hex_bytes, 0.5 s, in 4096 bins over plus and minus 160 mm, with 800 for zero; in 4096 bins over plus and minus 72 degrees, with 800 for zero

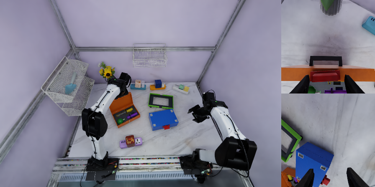R 367 732 404, -18 94 29, 49 34 -80, 55. L -162 673 554, -25 86 44, 86 -1 50, 56. Camera 874, 0 77 64, 100 0 0

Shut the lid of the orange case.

8008008008008008006498037F97FF8037FD80265F
